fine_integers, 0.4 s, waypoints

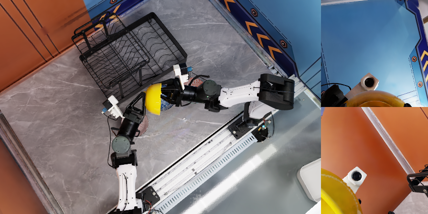R 278 -5 306, 60 74 31, 74 -36 -58, 26. L 273 53 340, 47 -85 25, -22 17 96, 50. Camera -53 215 1426, 23 -17 -96, -60 -80 0
27843,-523,30609,-13744,-1682,-13655,2637,27313,5321,33960,13110,2599,5189,4986

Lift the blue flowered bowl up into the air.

26584,-1963,24865,-17450,-2732,-13082,3212,33970,10608,38040,13788,71,7610,2748
